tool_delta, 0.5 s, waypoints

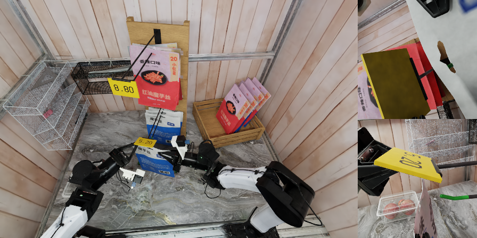R -77 607 355, -97 -6 24, 23 12 97, 3. L -173 558 358, 67 -9 74, -28 89 36, 2. Camera 858, -1 75 66, 100 1 0

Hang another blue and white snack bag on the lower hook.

R504503516499503498498
